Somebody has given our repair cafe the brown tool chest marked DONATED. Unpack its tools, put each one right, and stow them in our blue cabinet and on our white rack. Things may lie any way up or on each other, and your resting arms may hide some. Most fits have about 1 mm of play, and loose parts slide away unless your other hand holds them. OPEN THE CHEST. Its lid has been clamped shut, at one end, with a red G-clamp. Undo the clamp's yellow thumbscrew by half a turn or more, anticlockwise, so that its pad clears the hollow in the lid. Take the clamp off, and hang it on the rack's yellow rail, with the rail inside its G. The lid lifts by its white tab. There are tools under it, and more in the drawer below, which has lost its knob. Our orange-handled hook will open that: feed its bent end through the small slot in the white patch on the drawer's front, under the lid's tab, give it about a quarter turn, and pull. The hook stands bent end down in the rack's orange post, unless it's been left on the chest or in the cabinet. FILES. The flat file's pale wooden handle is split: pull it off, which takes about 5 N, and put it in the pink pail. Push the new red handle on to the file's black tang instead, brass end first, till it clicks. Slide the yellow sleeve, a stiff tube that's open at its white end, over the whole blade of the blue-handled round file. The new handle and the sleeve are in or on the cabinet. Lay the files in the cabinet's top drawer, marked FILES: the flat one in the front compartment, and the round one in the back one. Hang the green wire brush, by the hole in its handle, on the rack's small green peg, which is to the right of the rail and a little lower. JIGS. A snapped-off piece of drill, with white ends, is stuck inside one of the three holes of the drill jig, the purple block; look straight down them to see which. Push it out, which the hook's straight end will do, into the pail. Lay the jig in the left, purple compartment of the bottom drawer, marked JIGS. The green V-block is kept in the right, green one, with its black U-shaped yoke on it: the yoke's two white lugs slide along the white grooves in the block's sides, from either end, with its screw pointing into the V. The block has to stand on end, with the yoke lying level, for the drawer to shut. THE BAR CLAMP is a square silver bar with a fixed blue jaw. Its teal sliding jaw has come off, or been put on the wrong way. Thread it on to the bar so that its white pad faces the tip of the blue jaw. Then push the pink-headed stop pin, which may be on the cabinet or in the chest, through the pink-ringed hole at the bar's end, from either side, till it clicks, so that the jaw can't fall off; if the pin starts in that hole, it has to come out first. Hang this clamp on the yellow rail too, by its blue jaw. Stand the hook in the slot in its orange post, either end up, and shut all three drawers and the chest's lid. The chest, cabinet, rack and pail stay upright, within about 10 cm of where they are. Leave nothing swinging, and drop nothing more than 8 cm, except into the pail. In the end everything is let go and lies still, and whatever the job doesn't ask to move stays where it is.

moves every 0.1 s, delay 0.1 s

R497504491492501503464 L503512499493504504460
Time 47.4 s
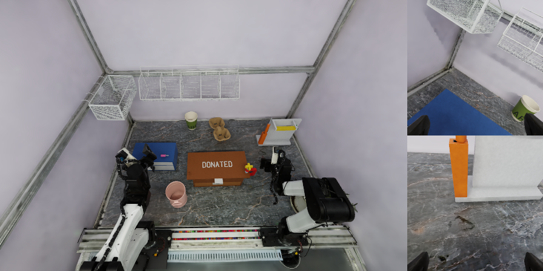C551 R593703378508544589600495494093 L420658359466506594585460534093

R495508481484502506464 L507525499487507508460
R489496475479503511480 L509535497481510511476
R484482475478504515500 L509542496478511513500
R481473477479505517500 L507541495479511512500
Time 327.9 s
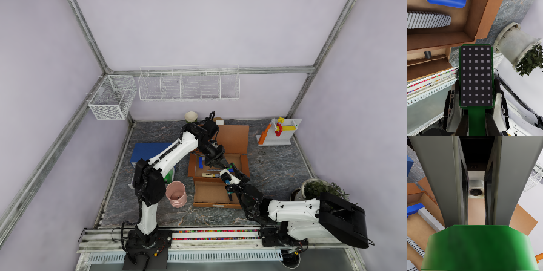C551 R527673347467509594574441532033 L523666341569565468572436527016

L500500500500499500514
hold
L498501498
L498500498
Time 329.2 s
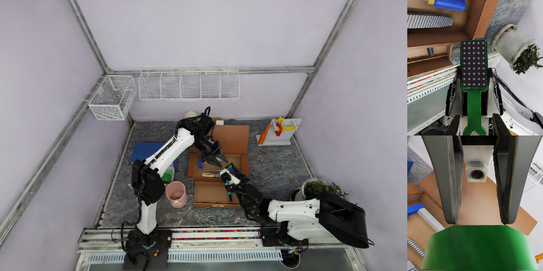C551 R527673347467509594574441532033 L519661343569566470572436527030

L497500502
L499502501
hold
hold
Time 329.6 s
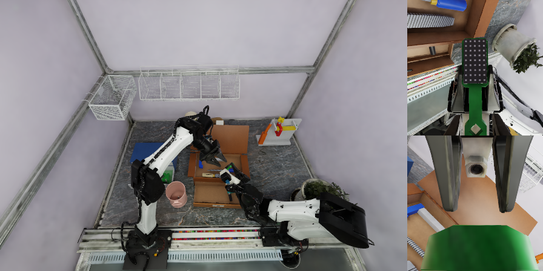C551 R527673347467509594574441532033 L518660343569566470572436526030

hold
hold
hold
L501498500
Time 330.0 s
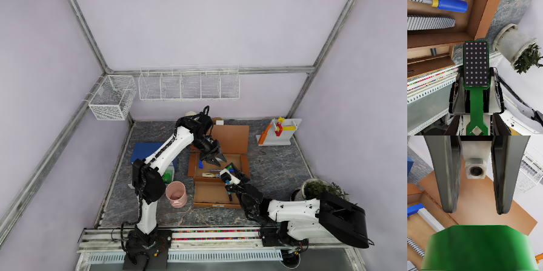C551 R527673347467509594574441532033 L518661344569566469573436526030

L501497499
L501498499
hold
hold
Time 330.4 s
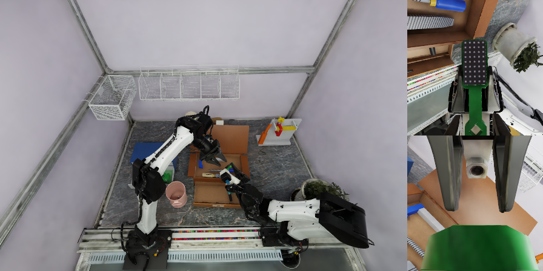C551 R527673347467509594574441532033 L518660344569565469572436526030

hold
R505505502498499498490 L491504503508502499470
R510511505496499496490 L482508505516503497470
R520513510494500496490 L468512502522504498489
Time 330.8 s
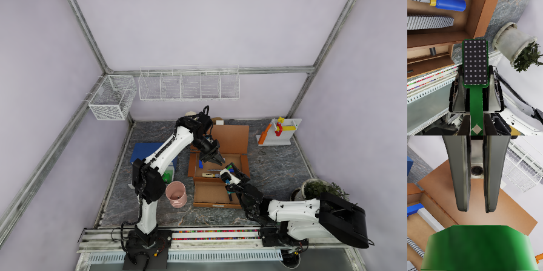C551 R527673347467509594574441532033 L518661344569565469572436525012

R526515511493501496490 L460507501527504498500
R525516509492501496490 L464499502528504497500
R524517507492501497490 L463500502528504499500
R524517507491501497490 L462506501527503501500
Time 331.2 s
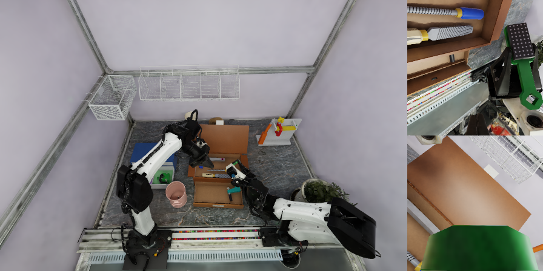C551 R534673352470512595574441531033 L506665342569568476572432514000

R527516509491503497490 L457511499526503503500
R519515505492502498490 L469506501521502503500
R519514506492502499490 L469505501521502503500
R522512508492503500490 L467507500522502504500
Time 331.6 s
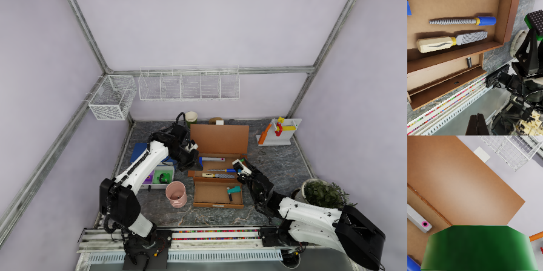C551 R543675356475519595575442531033 L494668340569572489572431498000

R526508510493504501490 L460510497522501506500
R529505512493505502490 L457509498523500507500
R528503513493504503490 L457508499524501508500
R524501512493504503490 L461510499522501509500
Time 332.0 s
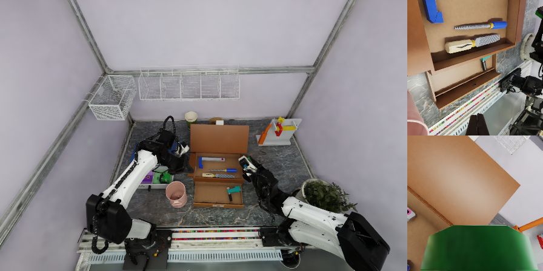C551 R553678360481524595577444529033 L482670338567574502574434488000

R523498513494504504490 L460511499521500510500
R523498513494504505490 L458512499521499511500
R522499512494503505490 L460512499520498511500
R525500514494504505490 L459512499520498513500
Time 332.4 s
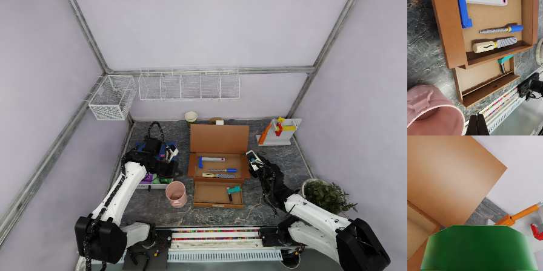C551 R561678364487529595580447527033 L471673336562577514578440480000

R524500514494504506490 L459513499520498514500
R522501514494504506490 L461513500518497514500
R522502514493503506490 L459514500517497515500
R524503515493503507490 L457514501517496517500
